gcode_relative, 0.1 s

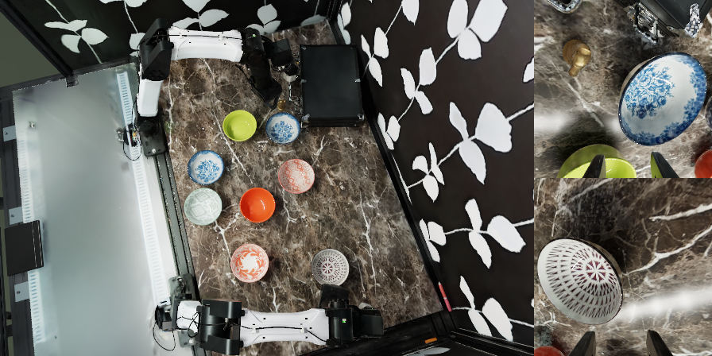R 408 -371 120, 18 27 -95, -45 -83 -32, 34. L 408 236 119, 14 -30 -94, 30 -90 33, 34. Camera 251 -294 1132, 8 27 -96, 96 -27 0

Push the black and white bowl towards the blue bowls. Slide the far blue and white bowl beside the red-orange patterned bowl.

T1 G91 G1 X0.8 Y-0.1 Z0.4 A0.1 B-0.1 C0.0 S33.7
T2 G91 G1 X0.0 Y0.0 Z0.0 A0.0 B0.0 C-0.1 S34.2
